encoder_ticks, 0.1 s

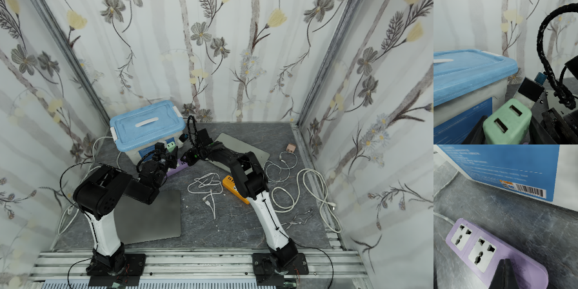R joints 32 141 109 -16 -35 -7, 459 102 44, 13 78 -61, 82 -43 -37, 0. L joints -22 110 36 75 -10 -1, 451 140 150, 97 -25 1, -25 -97 1, 43. Camera -127 -68 887, 63 0 -78, 0 -100 0
2409,3653,3289,1863,1647,1972,0,1793,3304,2461,2903,1933,2038,43

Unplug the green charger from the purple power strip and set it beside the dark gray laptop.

2407,3667,3279,1832,1670,1969,0,1793,3358,2458,2928,1936,2074,0
